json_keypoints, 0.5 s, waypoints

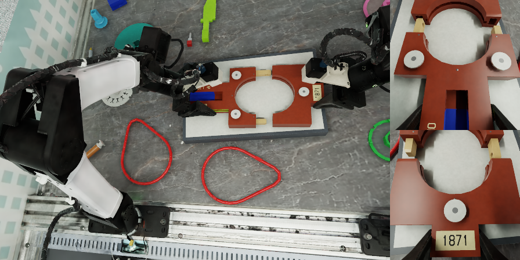R 306 -136 47, 1 65 -76, 100 -1 0, 50. L 303 117 47, 0 -72 -69, -100 -1 2, 72. Camera -1 3 712, 31 21 -93, 7 -98 -20
{"right": {"points": [305.0, -213.4, 138.9, 270.9, -135.4, 47.4, 340.9, -136.0, 47.5]}, "left": {"points": [303.0, 203.6, 130.3, 256.6, 116.3, 48.2, 348.5, 117.2, 46.8]}}

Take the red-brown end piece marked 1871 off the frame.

{"right": {"points": [301.6, -219.3, 139.5, 269.7, -141.2, 47.7, 337.6, -143.3, 47.3]}, "left": {"points": [303.5, 204.2, 129.5, 276.7, 116.3, 48.2, 327.6, 116.5, 47.1]}}
